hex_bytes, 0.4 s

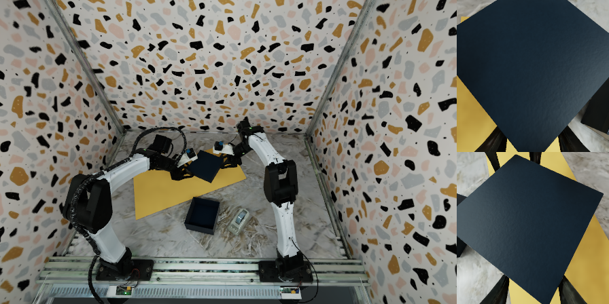R -14 745 550, -70 70 -8, -14 -2 99, 50. L -164 758 504, 62 75 22, 37 -3 -93, 50. Camera 879, 2 77 63, 100 -2 0

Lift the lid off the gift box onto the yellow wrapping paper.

5848E6A157C97F982A7635BB72FA537BC809827781
